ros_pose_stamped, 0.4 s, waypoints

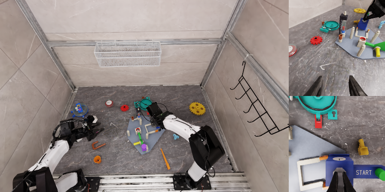R 349 -144 87, 50 -7 -86, 15 -97 17, 9. L 283 221 135, 53 -73 -43, -80 -60 1, 41. Camera -104 -50 896, 64 0 -77, -2 -100 -1
right_pose: {position: {x: 0.3489, y: -0.1438, z: 0.0869}, orientation: {x: 0.960, y: 0.095, z: 0.257, w: 0.061}}
right_gripper: {position: 0.0089}
left_pose: {position: {x: 0.2833, y: 0.2208, z: 0.1354}, orientation: {x: 0.757, y: -0.379, z: 0.474, w: 0.242}}
left_gripper: {position: 0.0405}

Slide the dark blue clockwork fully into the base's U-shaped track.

right_pose: {position: {x: 0.3483, y: -0.1544, z: 0.0846}, orientation: {x: 0.963, y: 0.133, z: 0.233, w: 0.001}}
right_gripper: {position: 0.0000}
left_pose: {position: {x: 0.2833, y: 0.2208, z: 0.1354}, orientation: {x: 0.756, y: -0.380, z: 0.475, w: 0.241}}
left_gripper: {position: 0.0401}
